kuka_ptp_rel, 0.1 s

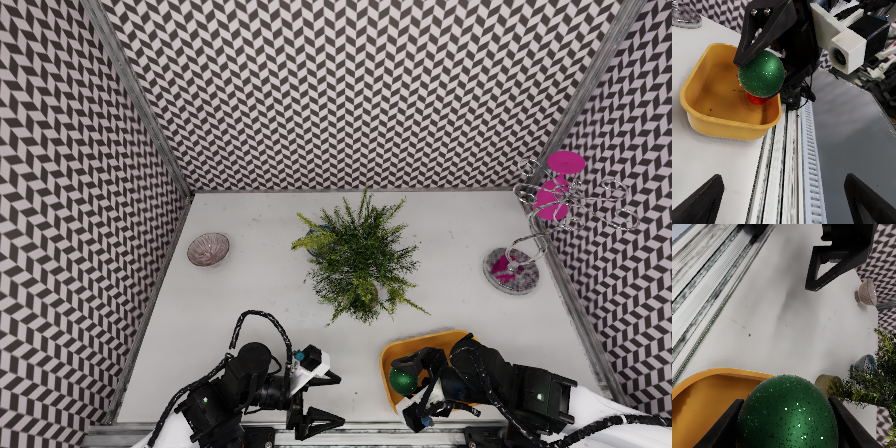R joints 63 40 27 -25 -7 -62, 99 -64 140, 24 76 -60, 68 31 66, 57. L joints -47 24 11 -9 44 -9, 59 69 149, -6 -96 -29, -90 -7 42, 86. Camera -95 52 881, 62 2 -78, 0 -100 -2

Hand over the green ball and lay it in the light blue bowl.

R: PTP_REL {A1 0.86, A2 1.10, A3 -0.17, A4 1.92, A5 -0.81, A6 -3.89}
R: GRIP(46.5)
L: PTP_REL {A1 -0.63, A2 1.70, A3 0.12, A4 1.59, A5 -0.42, A6 0.06}
L: GRIP(84.7)
